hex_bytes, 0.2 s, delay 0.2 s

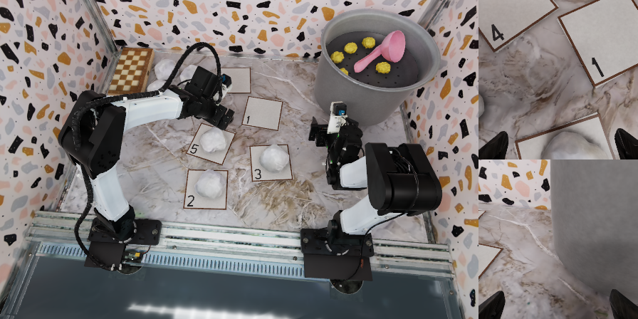R 285 739 519, 3 27 96, 100 -8 -1, 92. L -65 758 560, 33 82 46, 81 0 -58, 91. Camera 844, 0 89 46, 100 0 0

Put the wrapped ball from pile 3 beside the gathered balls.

8008008008008008000007F190B8047AD80786C001
